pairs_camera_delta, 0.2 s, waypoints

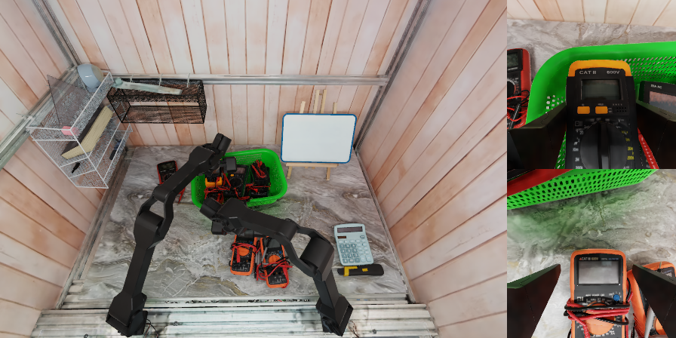R -35 217 898, 17 32 93, 98 1 -19, 86. L -169 -1 1024, -15 10 98, 98 -9 16, 64. Camera 907, 0 -63 -78

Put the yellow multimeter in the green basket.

R: position x=+1 y=+5 z=+6 rotation rx=-0.1 ry=+0.0 rz=-0.1 grip=+1 | L: position x=+0 y=+5 z=+6 rotation rx=-0.4 ry=+0.1 rz=-0.1 grip=-40
